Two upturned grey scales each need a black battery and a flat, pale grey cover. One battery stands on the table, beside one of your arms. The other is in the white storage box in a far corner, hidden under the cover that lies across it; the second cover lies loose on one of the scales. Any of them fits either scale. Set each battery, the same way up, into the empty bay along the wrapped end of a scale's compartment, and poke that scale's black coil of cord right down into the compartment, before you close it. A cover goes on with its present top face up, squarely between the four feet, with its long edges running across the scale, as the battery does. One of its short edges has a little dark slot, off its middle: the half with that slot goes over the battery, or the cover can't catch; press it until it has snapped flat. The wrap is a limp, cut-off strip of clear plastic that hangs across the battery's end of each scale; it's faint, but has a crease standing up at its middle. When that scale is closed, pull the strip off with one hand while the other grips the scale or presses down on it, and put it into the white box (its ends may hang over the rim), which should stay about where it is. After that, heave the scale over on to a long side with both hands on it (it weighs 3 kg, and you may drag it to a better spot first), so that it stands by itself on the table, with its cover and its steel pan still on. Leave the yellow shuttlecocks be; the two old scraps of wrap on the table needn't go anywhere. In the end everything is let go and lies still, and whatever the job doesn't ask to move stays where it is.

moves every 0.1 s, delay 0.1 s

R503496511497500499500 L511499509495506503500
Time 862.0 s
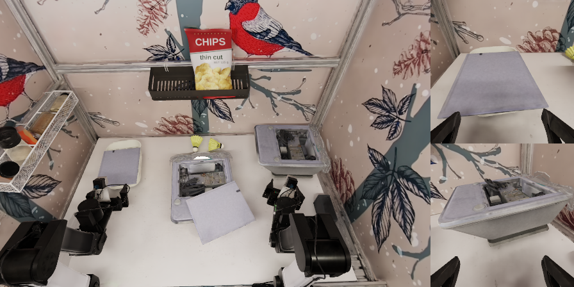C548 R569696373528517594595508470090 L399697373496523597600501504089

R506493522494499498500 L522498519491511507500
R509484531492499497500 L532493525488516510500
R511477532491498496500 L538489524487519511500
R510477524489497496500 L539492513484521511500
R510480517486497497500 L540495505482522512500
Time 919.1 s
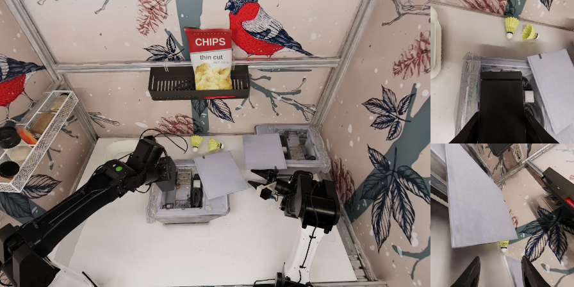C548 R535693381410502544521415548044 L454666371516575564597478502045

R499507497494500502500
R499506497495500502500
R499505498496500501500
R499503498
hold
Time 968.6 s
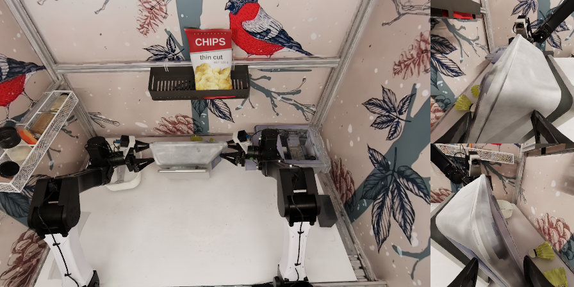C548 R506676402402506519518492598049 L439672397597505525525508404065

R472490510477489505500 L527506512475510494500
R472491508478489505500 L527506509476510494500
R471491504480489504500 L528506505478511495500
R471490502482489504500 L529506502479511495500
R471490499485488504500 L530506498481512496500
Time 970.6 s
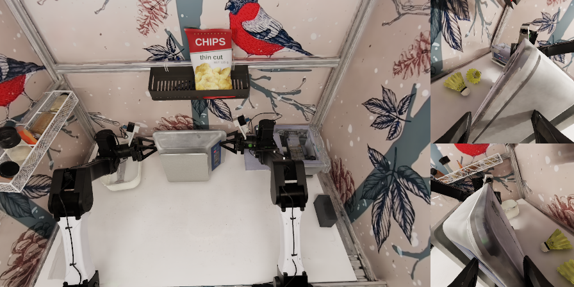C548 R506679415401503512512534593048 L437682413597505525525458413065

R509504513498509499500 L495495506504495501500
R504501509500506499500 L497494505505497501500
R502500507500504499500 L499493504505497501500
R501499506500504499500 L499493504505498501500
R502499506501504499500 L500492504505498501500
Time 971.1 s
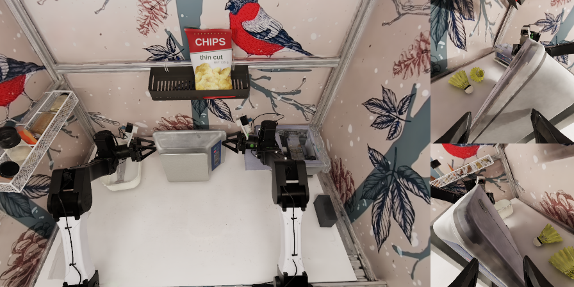C548 R508681417402504517518538591048 L435682413596506527527458414065

R501498506502504499500 L500492504505498501500
R501497505502503500500 L499493504505498501500
R501497504502502500500 L500493503504498501500
R501497503 L500494502503499501500
R499497502 L500495501
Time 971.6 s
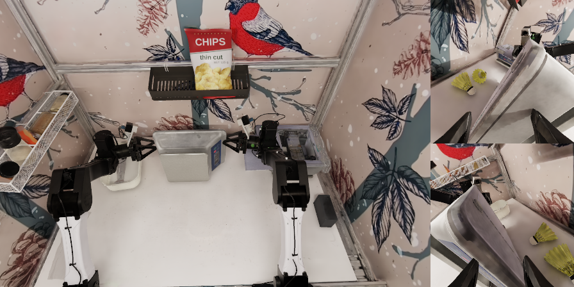C548 R510681419402505520521538590048 L435682415595506530529460413065

R499497501 L501495500
R499498501 L501495499
R499498501 L501495499
R499498500 L501495499
L501495499
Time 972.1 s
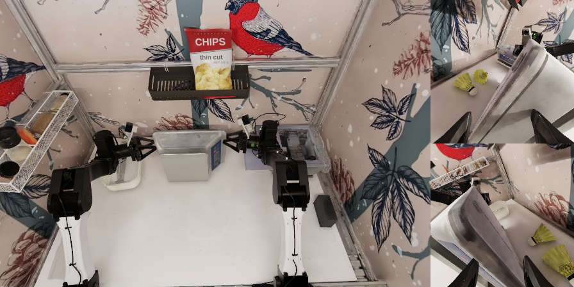C548 R510680419402505521522537590048 L435682415595506530530461413065

L501495499
L501496500
L501498500
hold
hold
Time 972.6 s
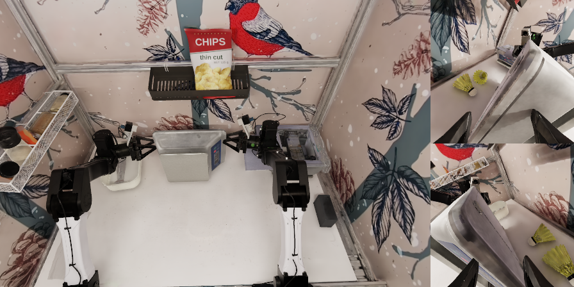C548 R510680419402505521522537590048 L435681414595506530530461413065

R510495499501500500532 L492499499
R521490498501500500532 L483499498
R532485496500499500517 L476499496
R538481494 L471498494
R541476493500501499500 L475496484498500499500
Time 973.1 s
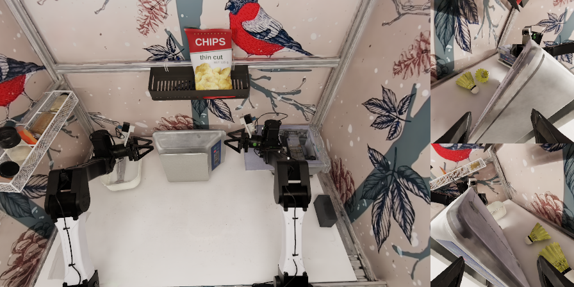C548 R514680421403505524524538589080 L431681414595506531531461413065

R538472491499504498500 L481495474496500498500
R533470489498509496500 L491497460493499497500
R532470490497514494500 L496500453491498496500
R523479490497512495500 L499503465492499497500
R525490488494514495500 L499503467493498497500
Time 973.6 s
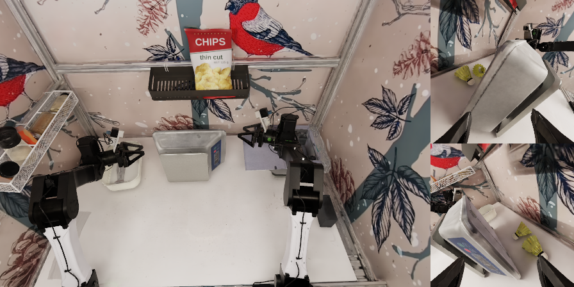C548 R529669421408510539540537584080 L425678401594507534533455417065

R529500488492516494500 L499505465492497496500
R526505488491514495500 L499509467492497496500
R529501489492515493500 L502508468492496496500
R531499488493516492500 L505507467493495497500
R525501488494513493500 L505508471493495497500
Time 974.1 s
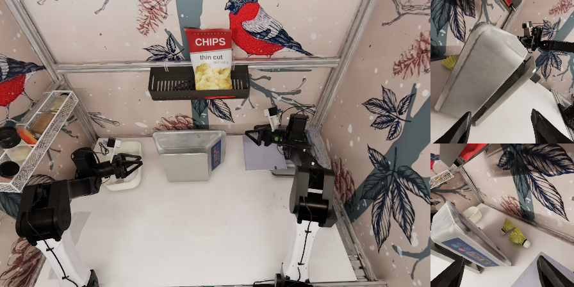C548 R538668420418519554557539572080 L426679390593506536534447422065

R529503489493514492500 L509507471493496497500
R532507492491515491500 L514510471492497496500
R526509491491512493500 L513512474492498496500
R529509494491513492500 L519512475491502496500
R531509497491514490500 L524511475491506496500
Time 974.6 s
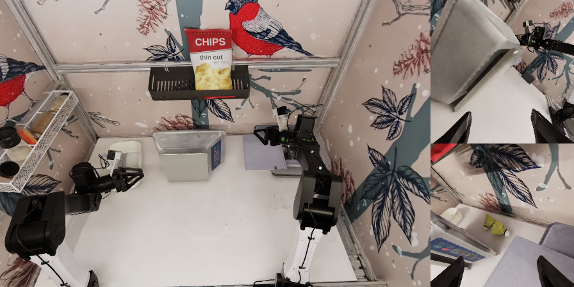C548 R549670420434533568575538554080 L430681377592506539534439429065

R526505496492511491500 L521511477492506497500
R530502498493512489500 L526513476491507497500
R534505500492512488500 L529514475490508496500
R529506498492510490500 L526514478491507497500
R533510497490511489500 L527515476491507497500
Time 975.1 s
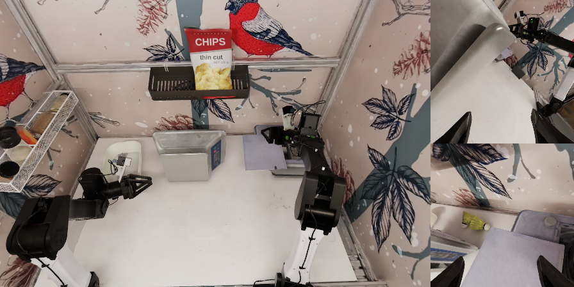C548 R559672422451546574587533538080 L440684369595506530526432431065

R535520495487512488500 L528515476490507497500
R529522494488509490500 L523515479491506498500
R533526492486510490500 L525515476490506498500
R536530489484510489500 L525517474489506498500
R531527490486508491500 L521517477489505498500
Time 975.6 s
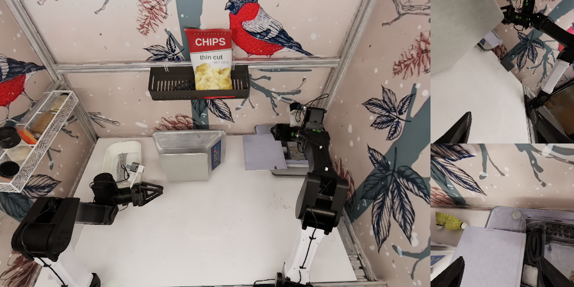C548 R570672423470558576595522521080 L451686361598506519517426434065

R531525487486508490500 L522516475489506498500
R529524485485508490500 L519516477490505499500
R528523485485507490500 L519518475489505499500
R521520487488505493500 L513517481490504500500
R518520486489503495500 L509516484491503500500
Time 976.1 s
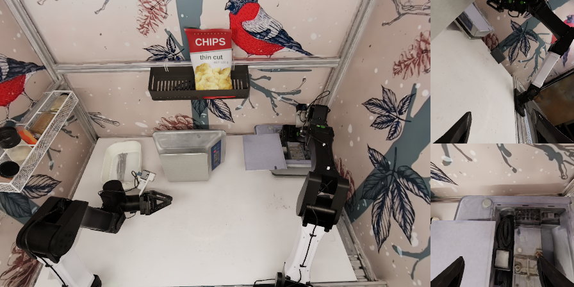C548 R581675421489569571599510506080 L460688352599506509510421439065

R516520486489502496500 L508515486491502500500
R516518487490502496500 L508516484491502500500
R514516488491502497500 L508516485491502500500
R511516488491501497500 L506515487492502500500
R510515489492500498500 L505515489492502501500
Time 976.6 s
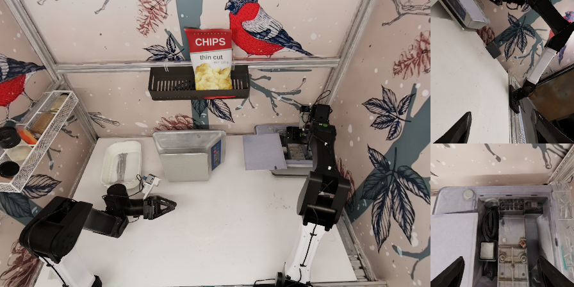C548 R587677417499575566600503498080 L463689347600505505507418443065

R509515490492500498500 L505514488493502501500
R510515490492500499500 L504515488493502501500
R509515491493500499500 L503515488492501501500
R506515492494499500500 L502514491493500501500
R503515492494498501500 L501513493494500501500
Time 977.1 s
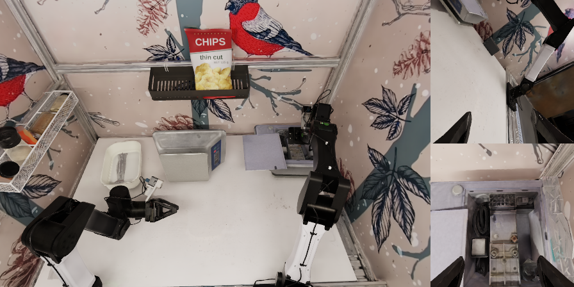C548 R590678416504577563600499495080 L465690344600506502506417445065

R501514493495498501500 L500512495495500500500
R501514494495498502500 L500512495495500500500
R501513494495497502500 L499512495495500501500
R500512495496498502500 L499512495495500501500
R499508497497498502500 L500510496495500501500
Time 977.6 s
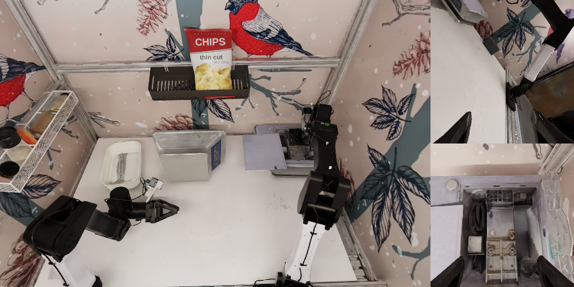C548 R591680415504579561600499495080 L465691344600505502506416446065

R496502499 L500508497496500501500
R496500500 L500504499
R498499501
R499499501
hold
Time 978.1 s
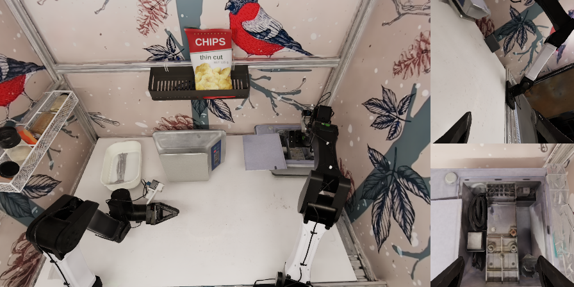C548 R591681414502581559600500497080 L465693343600506502506414449065

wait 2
R501507503
R502515506
R502523508501500499500
R502530508
R502526505
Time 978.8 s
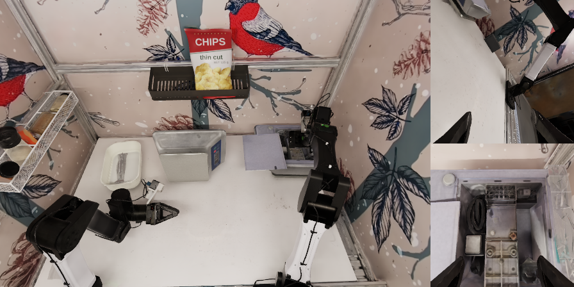C548 R591685416502580559600500497080 L465693343600506502506414449065

R503522506
R502518507
R502518506
R501517504
R501517502
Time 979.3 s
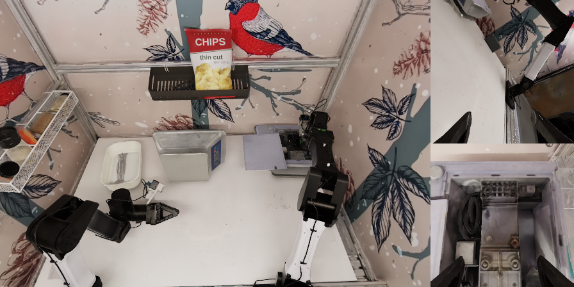C548 R592691418502580560600500497080 L465693343600507502507414450065

R500516500
R500516500
R500516499
R500515500
R500515500
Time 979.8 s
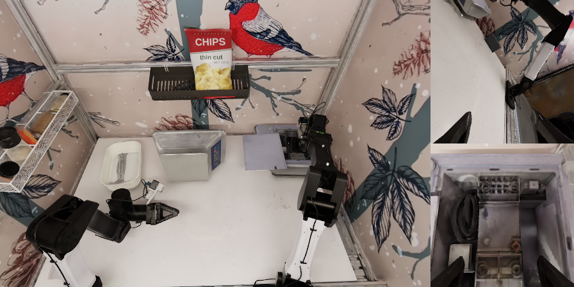C548 R592695418502580560600500497080 L465693343600507502507414450065

R500513500
R500511499
R500509499
R500509498
R500509498
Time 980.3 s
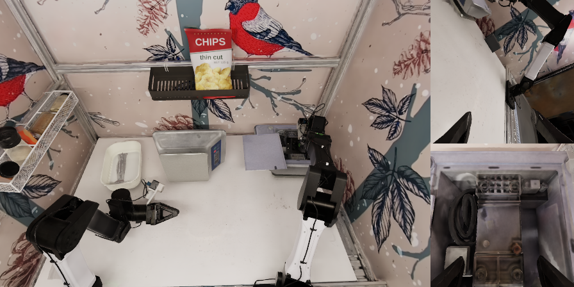C548 R592696419502580560600500497080 L465693343600507502507414449065

R500509498
R500507498
R500506498
R500506497
R500506496
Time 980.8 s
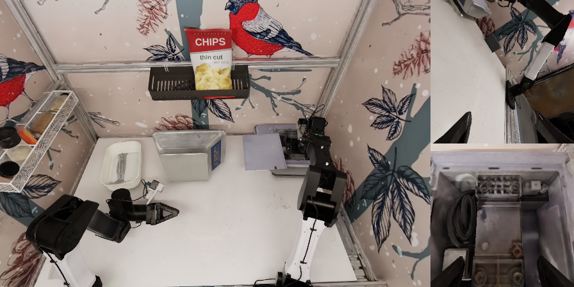C548 R592696419502579562600499498080 L465693343600507502507414449065

R500505495
R500505495
R499503497499500500460
R498500499500500500460
R499496501501500500460
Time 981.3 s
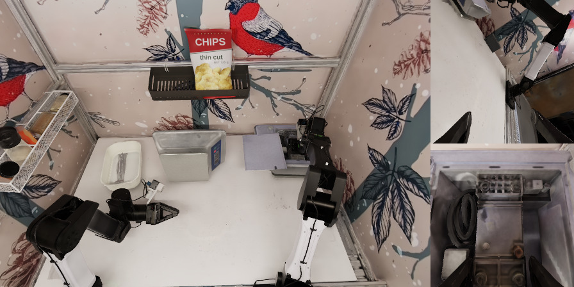C548 R591697419501579562600501498057 L465693343600507502506414449065

R501494502501500499460
R497498498499500501460
R492503494496500504460
R486506487494502505490
R481510480491505506490
R474514468488509506490
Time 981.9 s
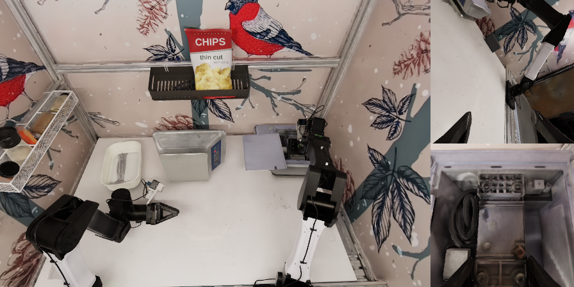C548 R591697419501578562600501498058 L465693343600507502506414449065

R466517458485512507490
R468516460485510507490
R465519453484509506490
R461521446484510505490
R459521437483510505490
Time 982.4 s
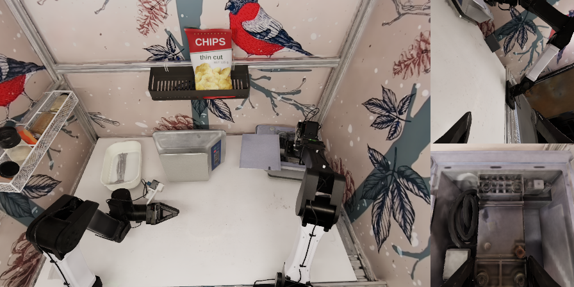C548 R588697412512578562598501480058 L465693343600507502506414449065

R458521433482509504490
R460523434482506504490
R460521441482504504490
R461520431482506504490
R463522434480501503490
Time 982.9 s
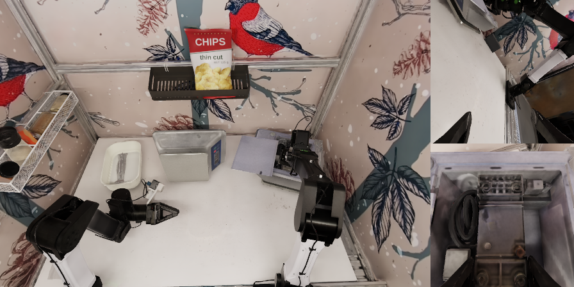C548 R580697400520579558594500467057 L465693343600507502506414449065

R467522435482500503490
R469522432483498503490
R470522430482497503490
R471523429482495503490
R472523430482495503490
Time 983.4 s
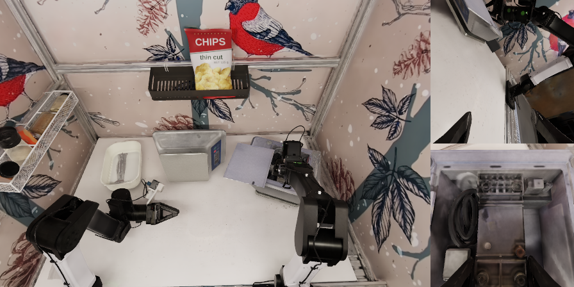C548 R573697386522579558594500465058 L465693343600507502506414449065

R472522430482493503490
R471522437482492503490
R471520428482492504490
R471518432482490504490
R472519436484489504490
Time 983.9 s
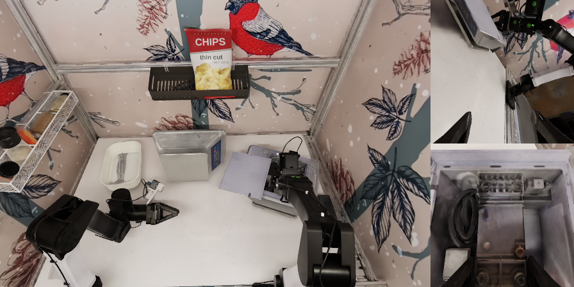C548 R569697375520579558594500467058 L465693343600507502506414449065

R469520435484487505490
R467521435485486505490
R464521438486484506490
R461519441486482507490
R457518445487480508490
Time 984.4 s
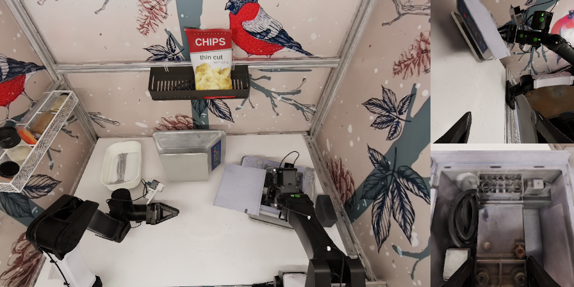C548 R562697361516578560597501474058 L465693343600507502506414449065

R453517449489479508490
R448515454491478509490
R444511458493477510490
R441507466494478511490
R439504472496479512490
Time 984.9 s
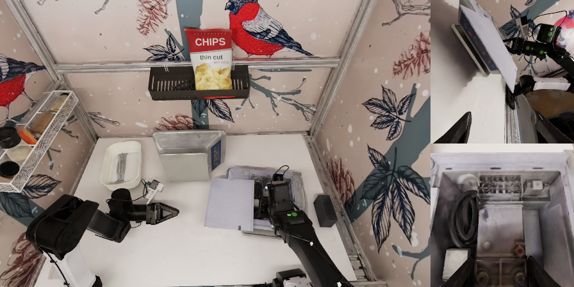C548 R551697351506577564600500490057 L465693343600506502506414449065

R440499479497481513490
R434494481499481514490
R444492485498482514490
R454487490498486514490
R454483491498488516490
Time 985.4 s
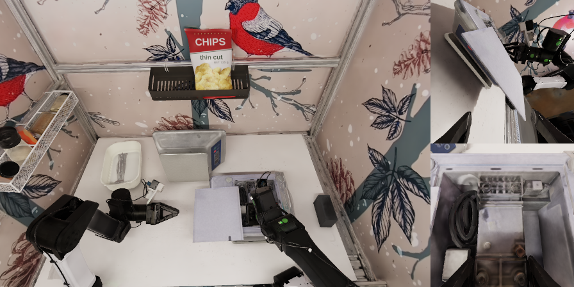C548 R539697348498576565600500504058 L465693343600506502506414449065

R459482492499490515490
R462484494499490515490
R474488495499493512490
R481488496499495509490
R485491496499496507490
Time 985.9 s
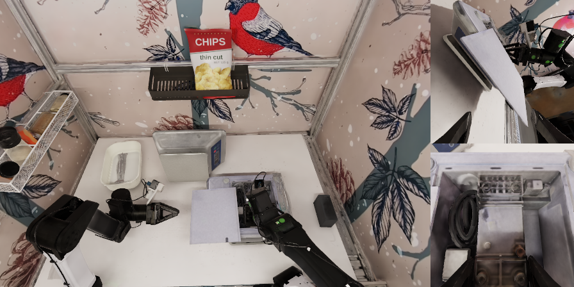C548 R537697347497577564600500504058 L465693343600506502506414449065

R486493496499496507490
R489495496499497506490
R492498495499498504490
R495500495498499503490
R498503495498500502490
R501503495498501500490
R502503495
R502503495
R501503494
R501502494
R501501494
R500500500500500500490
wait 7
L509502506501501500477
L517504512502501500477
L520507514497501500488
L518511511490500501500
L513512506482498501500
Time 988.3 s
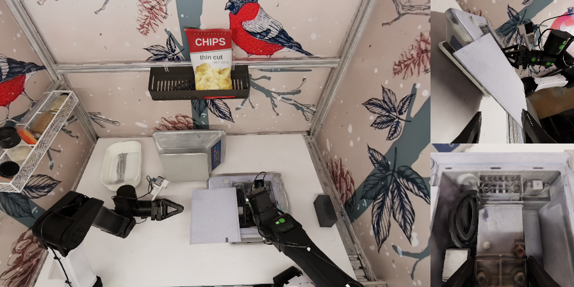C548 R537697347497577564600500504058 L470692346600506500505416446042

L511510504477498501500
L510510502473497501500
L509509502471497501500
L509509502471497501500
L510509502472498501500
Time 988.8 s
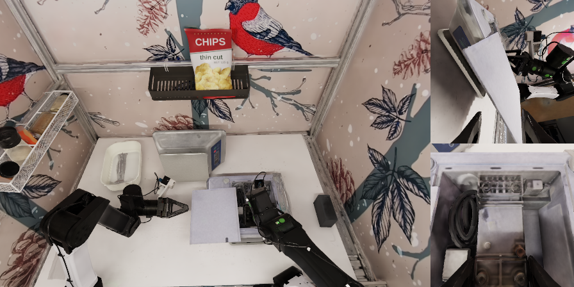C548 R537697347497577564600500504058 L474693347600506500506405468042

L511509502476498501500
L512508501480498501500
L511508501484498501500
L510509502486498501500
L509509503488498501500
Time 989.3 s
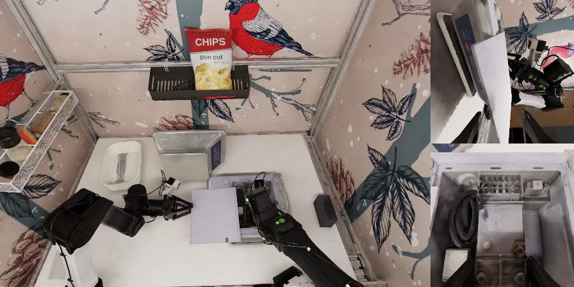C548 R537697347497577564600500504058 L478693347600506500506401488042

L509509503488498501500
L508508502490498501500
L506509501492499501500
L503509501494499501500
L501509502495499501500
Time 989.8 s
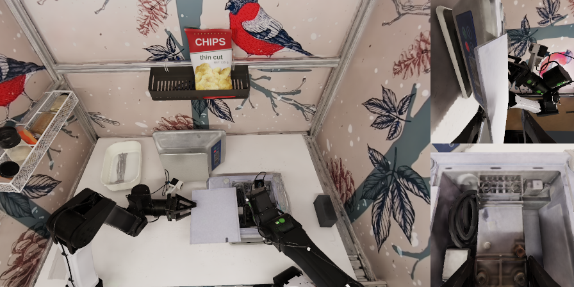C548 R537697347497577564600500504058 L481693347600506500506400496042

L501509501496499501500
L501509501496499501500
L501509501496500501500
L501507500497500501500
L501504500
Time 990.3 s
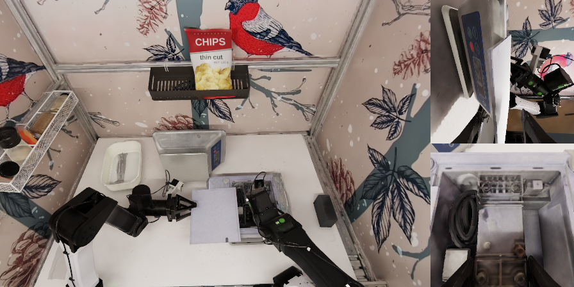C548 R537697347497577564600500504058 L481695348600507501507400500042

hold
hold
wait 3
L500500500500500500460
L500500500500500500460
L500500500500500500480
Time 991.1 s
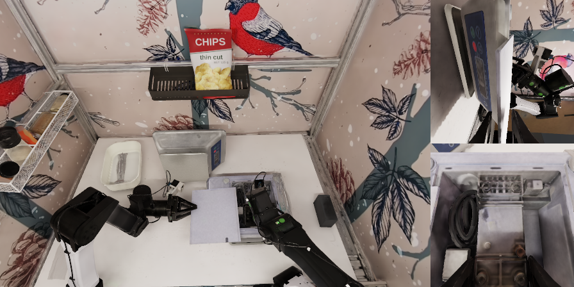C548 R537697347497577564600500504058 L482694348600506500506400500006

L499503499499500501495
L499505498499500501495
L499505498499500502495
L499505498
L499505498
L498496498
L497486498
L495477499
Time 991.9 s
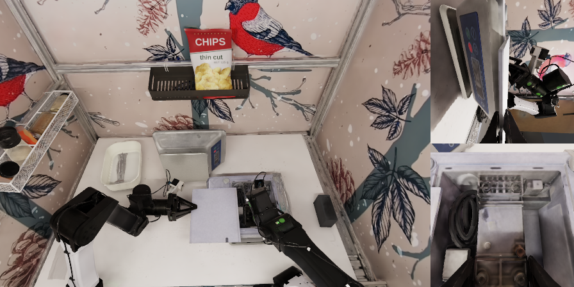C548 R537697347497577564600500504058 L482693348600506500506400501005

L493471500
L484469503500497501496
L475464507500494500497
L464462510502491499497
L459466508502490499497
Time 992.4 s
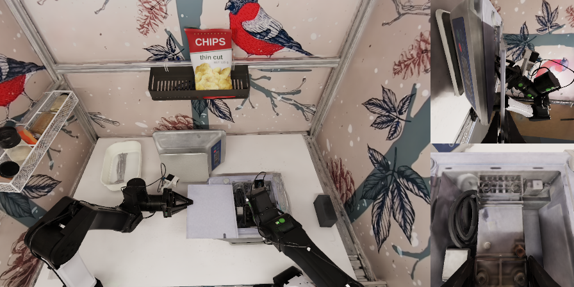C548 R537697347497577564600500504058 L477684349600508505508400503004

L458475504501491499497
L458480499500491499497
L458481496500490499497
L458479494501490499497
L458479492501490499497
